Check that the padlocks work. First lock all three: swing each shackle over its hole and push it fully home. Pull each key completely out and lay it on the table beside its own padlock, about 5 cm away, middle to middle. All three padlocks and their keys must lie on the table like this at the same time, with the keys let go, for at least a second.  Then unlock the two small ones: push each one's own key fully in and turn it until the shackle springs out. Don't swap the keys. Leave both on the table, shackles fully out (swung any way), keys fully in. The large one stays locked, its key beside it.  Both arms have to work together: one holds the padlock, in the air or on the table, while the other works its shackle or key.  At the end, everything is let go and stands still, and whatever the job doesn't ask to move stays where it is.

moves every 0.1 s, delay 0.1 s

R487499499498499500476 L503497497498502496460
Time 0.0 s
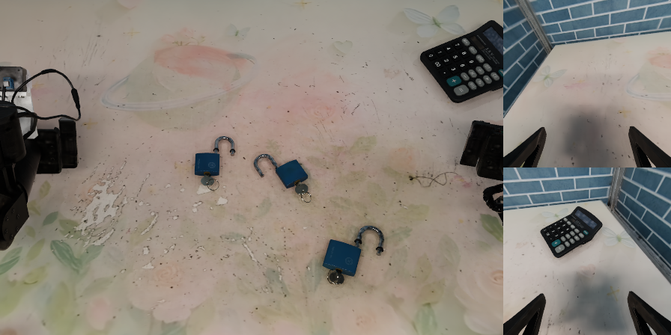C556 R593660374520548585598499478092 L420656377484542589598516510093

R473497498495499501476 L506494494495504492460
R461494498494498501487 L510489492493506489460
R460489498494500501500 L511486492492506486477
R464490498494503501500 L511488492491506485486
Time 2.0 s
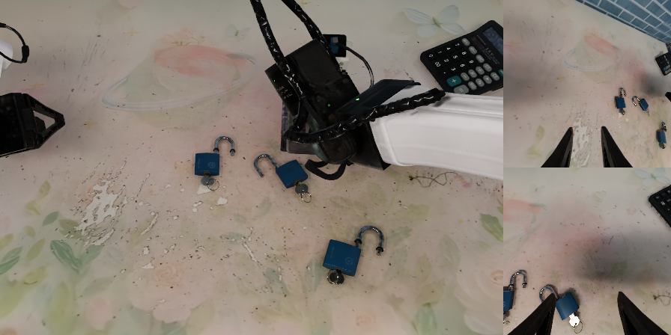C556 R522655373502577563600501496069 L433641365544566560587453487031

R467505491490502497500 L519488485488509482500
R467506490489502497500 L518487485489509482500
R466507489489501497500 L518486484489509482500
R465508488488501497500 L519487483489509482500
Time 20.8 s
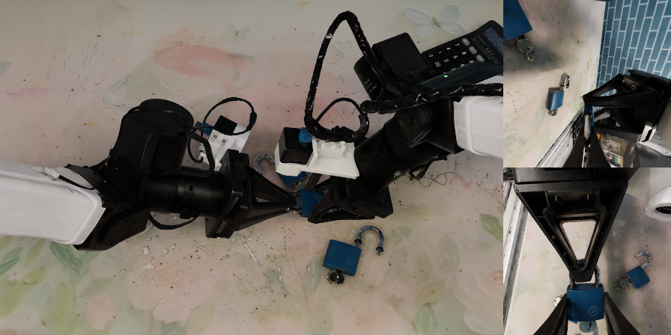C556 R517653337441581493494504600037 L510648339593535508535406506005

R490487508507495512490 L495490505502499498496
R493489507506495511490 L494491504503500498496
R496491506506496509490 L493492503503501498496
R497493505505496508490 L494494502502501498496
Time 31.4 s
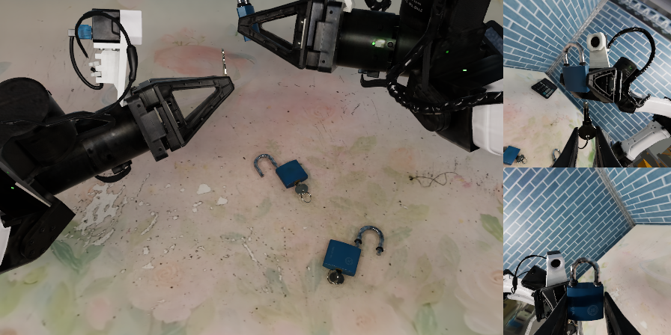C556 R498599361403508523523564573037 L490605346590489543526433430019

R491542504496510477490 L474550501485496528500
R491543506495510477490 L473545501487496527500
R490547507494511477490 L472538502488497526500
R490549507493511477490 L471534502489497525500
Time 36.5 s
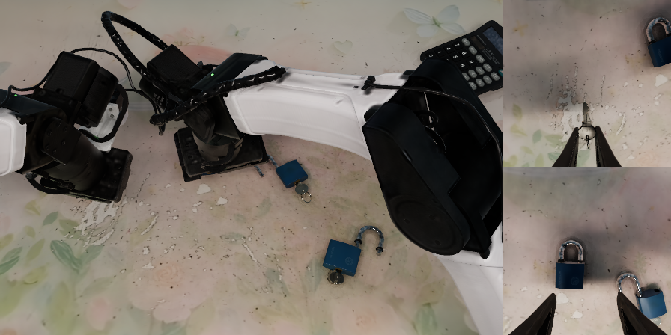C556 R489669368495594533597496526068 L452663354509595531597499476019

R531474498502484506500 L531513512
R528479495501484505500 L530513512
R528480497502484506500 L526512511
R525481499503483507500 L520510510502498500500
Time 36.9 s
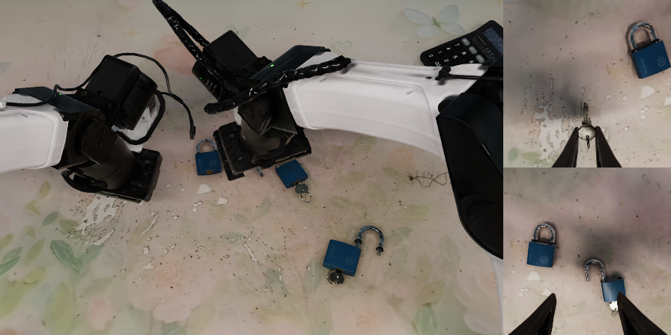C556 R501665366491595531593497536068 L460667357509595530597499474019

R526484497503484506500 L518509511
R519489499503485506500 L515509509
R511493500504486507500 L511509507
R506496500503487506500 L509508505
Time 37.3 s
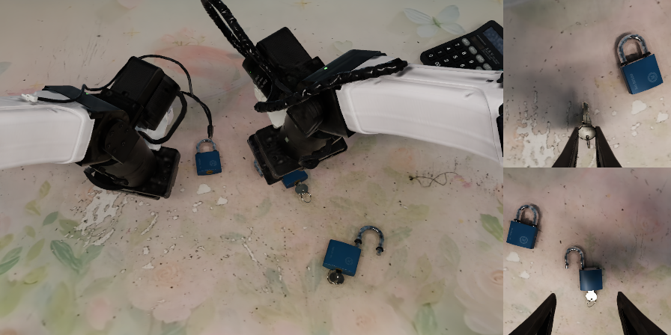C556 R512665364485594530588498548068 L465670360509595531597499476019

R502494500503490506500 L507506503
R497489503503493506500 L508506503
R495485503503495506500 L509506504
R495484503503496506500 L509506504
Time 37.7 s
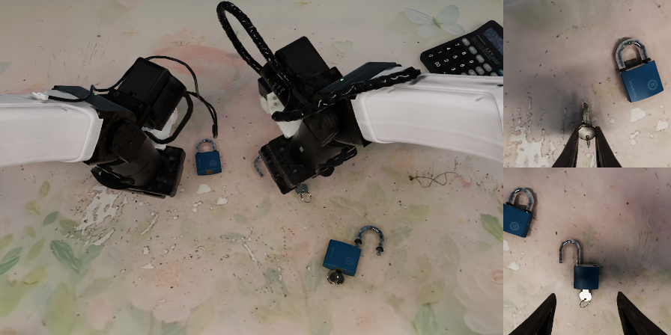C556 R514667363483594529585499553068 L466671361508594532597499476019

R496485503502497506500 L510505504
R497486502502498505500 L510505504
R498486502502498505500 L509504504
R498488502502499504500 L508505503
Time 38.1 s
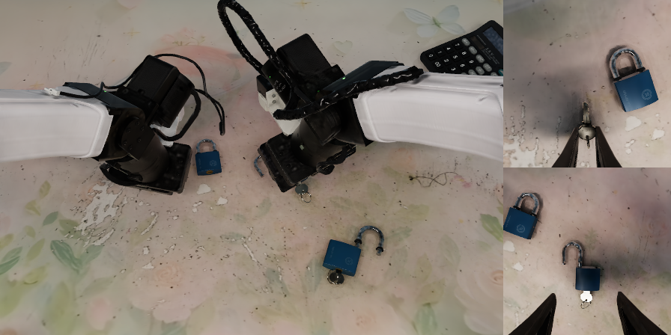C556 R513666363481594530584500554068 L469672363509594532597499476019

R498493501501499503500 L506505500
L504505498
R500502499 L503505497
L503505497
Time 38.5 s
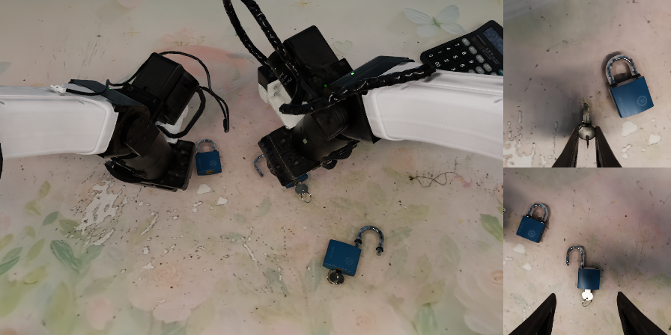C556 R512663364477592531583502555068 L470672364509594533597499477019

L503505497
L503505497
L502505497
L500505497
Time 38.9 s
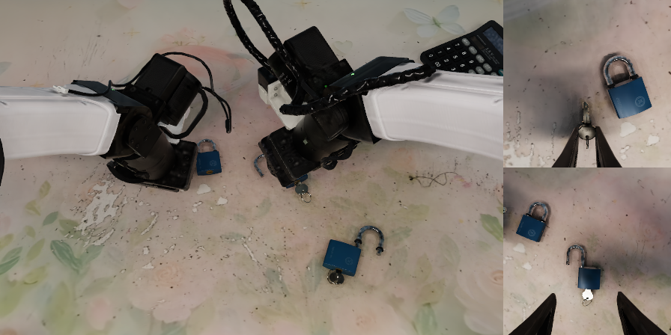C556 R512663364477592531583502555068 L471672364509594533597499476019

L499504497
L499504496
L499504497
L499504497
L499503497
L499503497
L499504496
L500504495
L500505494
L500506493
L499506494
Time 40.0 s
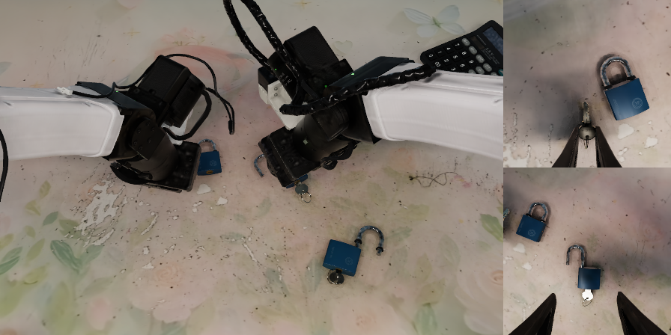C556 R512663364477592531583502555068 L471672364509594534597500476019

L498506494
L497503495
L497503495
L497502495
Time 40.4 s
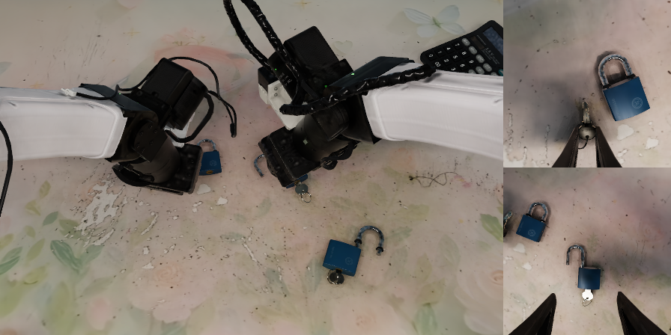C556 R512663364477592531583502555068 L472673364509594533597500476019

L497502495
L497502495
L497502495
R501509502500502499500 L497501495499500500514
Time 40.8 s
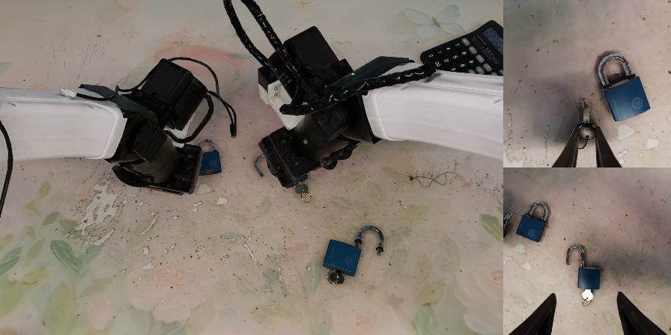C556 R512663364477592531583502555068 L472673364509594533597500476019

R501518504500504500500 L497500495499500500513
R501526505500506500500 L498497496499500500508
R501530504499508500500 L500493499
R500521504500507500500 L500493499
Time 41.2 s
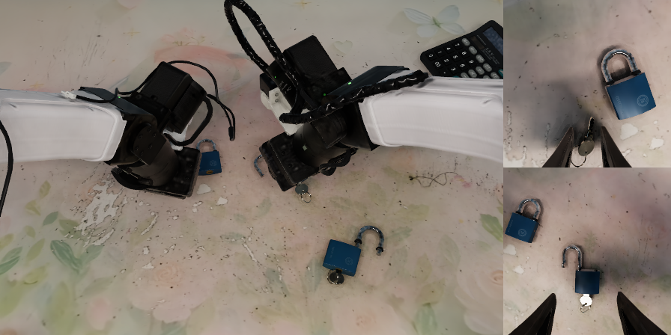C556 R513669364480593531585501552068 L471674363508594533597500476030

R498513505501505501500 L500487498
R497508505501503501500 L500482498
R497509503 L500478499
R498511501 L502475501
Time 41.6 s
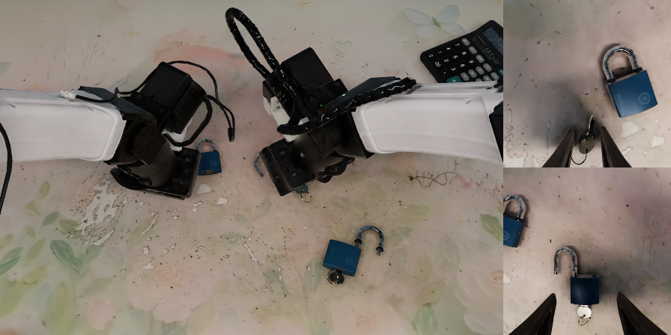C556 R513672365480592533587501549068 L470674362507595531597501476030

R499511499 L504473505503501497500
R499509499 L506472508504501496500
R499510500 L508473510505501496500
R498511501 L508475512506500496500
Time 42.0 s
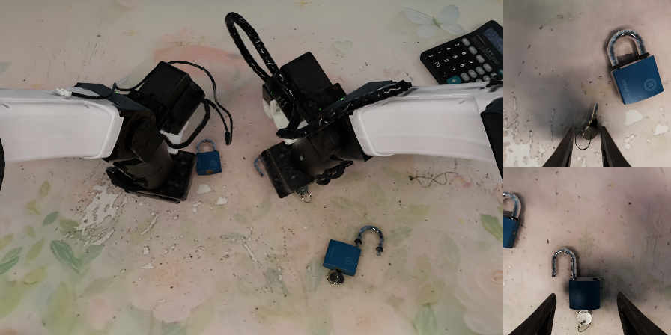C556 R513673366480592533587501549068 L469673360505596527597502476030

R498512501 L508477512506500496500
R498511500 L507478511506500496500
R498508500 L508478512506500496500
R499506499 L507480511506500496500
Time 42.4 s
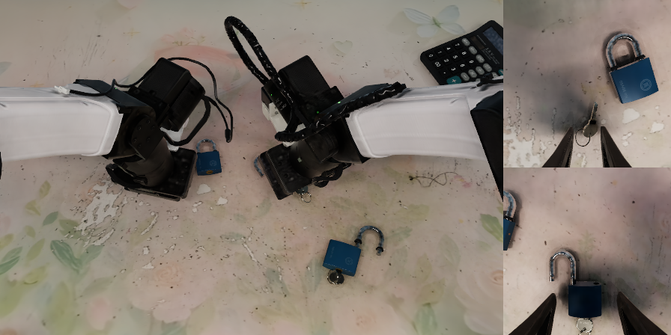C556 R513675366480592533587501549068 L469671361505596528597502476030

R499505499 L505487508504500497500
R499505499 L502495502
R500505499
R499505499
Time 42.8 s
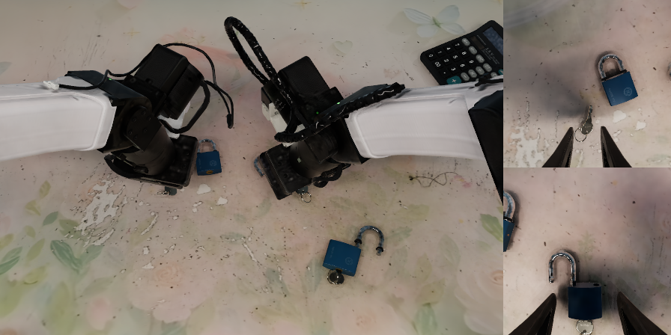C556 R513676366480592533587501549068 L471667363508594532597500476030

R499503499
hold
hold
hold
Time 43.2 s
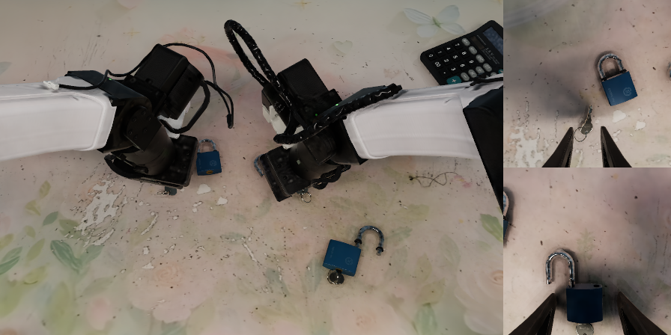C556 R513677366481593533588501548068 L471667363508594532597500476030

L500502501499503503500
L500503500497505506500
L500505500495508511500
L499511498493511516500
L494517495491512520500
L490518493490513522500
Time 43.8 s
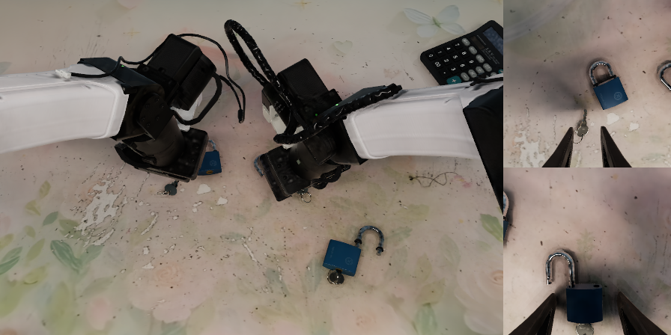C556 R513677366481593533588501548068 L474666364504595529595506468030

L488515493491512521500
L487513493492511520500
L487514493493507515500
L487516493495504512500
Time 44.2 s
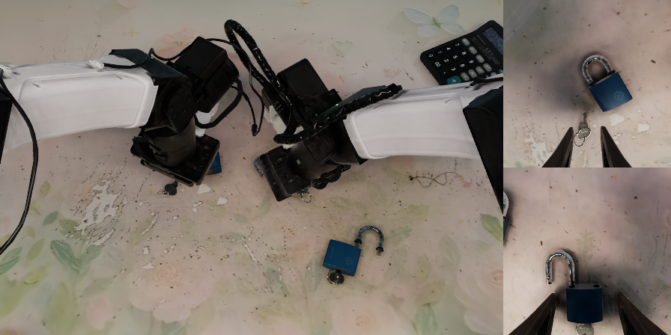C556 R513677366481593533588501548068 L475668364494597525590516459030

L488516494496502509500
L490516495497502507500
L491517495497502506500
L491518495497502506500
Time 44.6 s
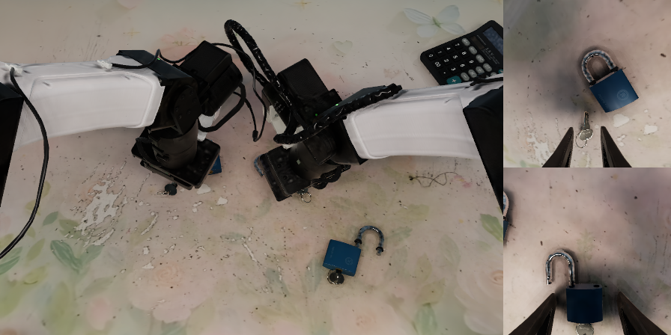C556 R513677366481593533588501548068 L474670364491597524589518457030

L491520495497501506500
L490519495497501506500
L490518494497501506500
L490515494497501506500
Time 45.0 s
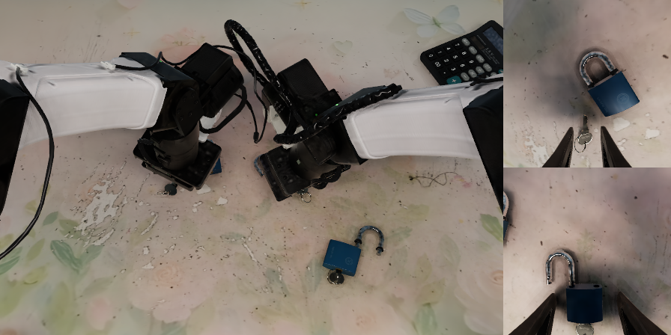C556 R513677366481593533588501548068 L474671364491597524588518457030

L490514494497501506500
L490514494497501506500
L490514494497501506500
L491513494497501505500
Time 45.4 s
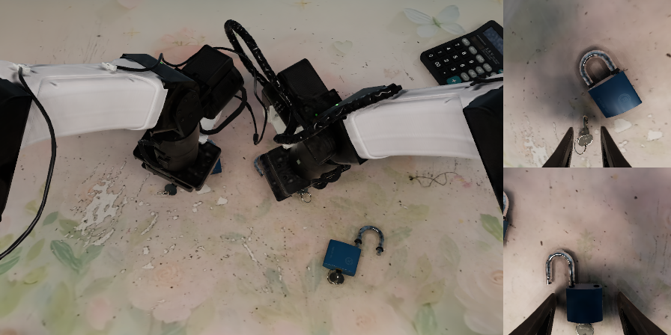C556 R513677366481593533588501548068 L474673363490597523588520456030

L493508496498501504500
L496503498
L496503498
L496504498499500502495
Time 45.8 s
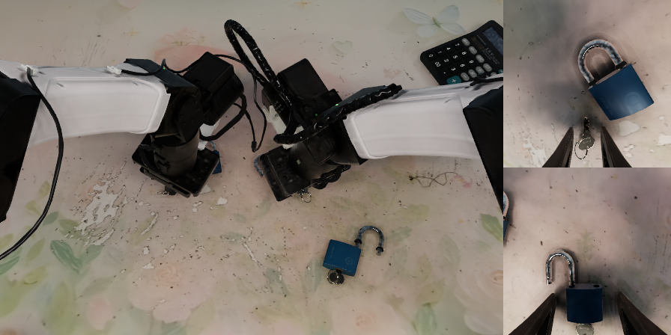C556 R513677366481593533588501548068 L473674363488597522587521455030

L497505498499499501495
L497506498499499501494
L498506498499499501494
L498507498499499501494
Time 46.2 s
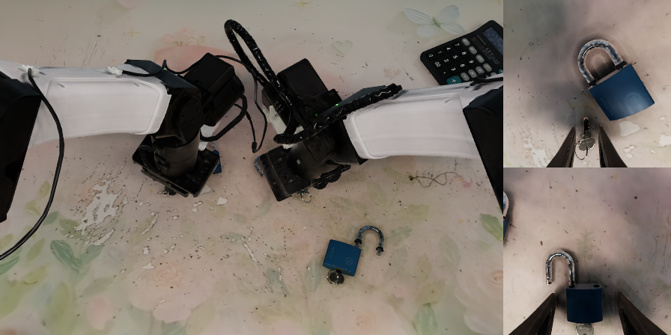C556 R513677366481593533588501548068 L473674363488597523587522455024

L497507498499499501494
L497507498499499501494
L496507498499499501494
L496506497498499501494
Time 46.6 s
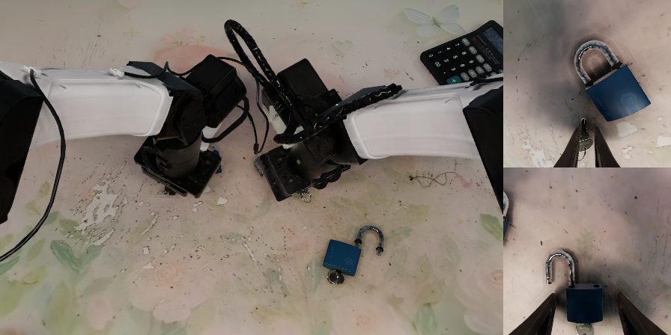C556 R513677366481593533588501548068 L473675363488597523586522455016

L496506497498499501495
L496506497498499501495
L496506497498499501495
L496506497498499500495
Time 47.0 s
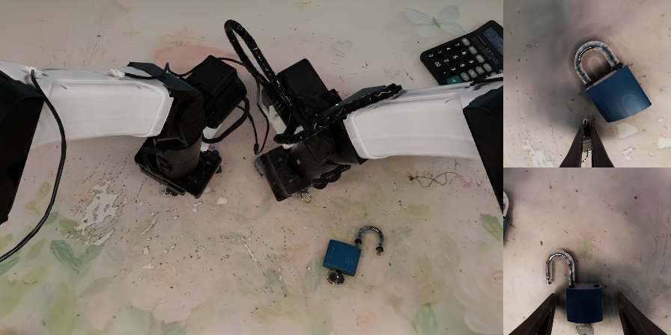C556 R513677366481593533588501548068 L473675363487596524586522455009

L497506497498499500495
L497506497498499500495
L497506496498499500507
L498501498499499500505
L500497500500500500500
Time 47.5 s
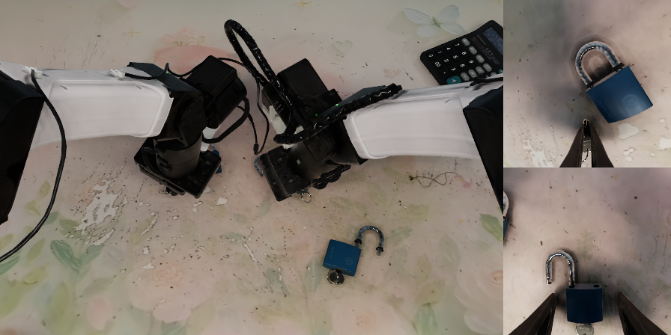C556 R513677366481593533588501548068 L473675363487596524586523455009

L501496503500495500500
L501496506500491500500
L503495508500490499500
L504495510500488499500
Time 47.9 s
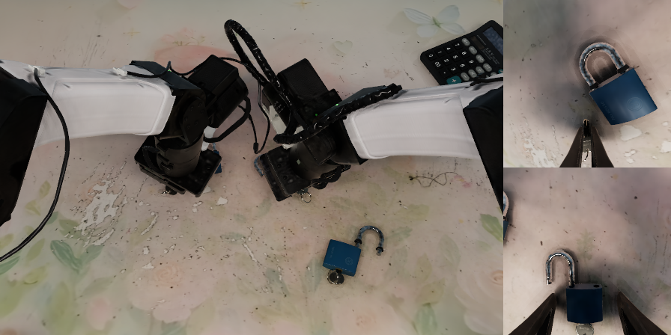C556 R513677366481593533588501548068 L473675364484596524588524458009

L504496510500487498500
L504496510500487498500
L503497508500488497500
L503498507500490497500
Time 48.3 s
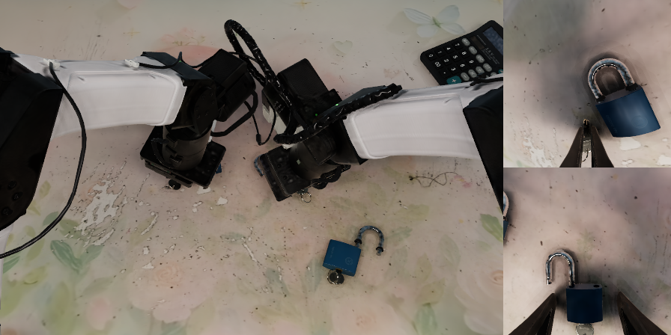C556 R513677366481593533588501548068 L474675366481596522591525467009

L503498506500492497500
L503497505500494497500
L502498505500495497500
L502498504500496497500
